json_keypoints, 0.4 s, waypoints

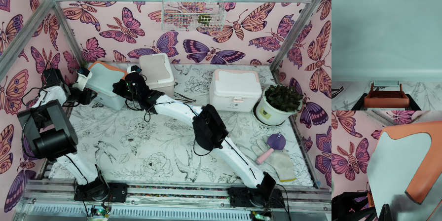R 426 294 167, 56 78 -28, 23 -48 -85, 0. L 404 408 136, 65 -30 -70, -42 -91 -1, 42. Camera -161 37 842, 56 3 -83, 4 -100 -1
{"right": {"points": [358.7, 200.9, 200.9, 423.9, 298.9, 175.4, 428.6, 289.3, 158.4]}, "left": {"points": [326.6, 443.7, 220.0, 391.3, 379.9, 135.8, 417.6, 436.4, 136.2]}}

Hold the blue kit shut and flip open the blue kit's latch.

{"right": {"points": [357.8, 200.2, 188.4, 421.9, 296.5, 154.7, 425.9, 286.0, 138.1]}, "left": {"points": [314.8, 453.7, 189.2, 408.3, 399.4, 136.2, 417.0, 417.4, 137.0]}}
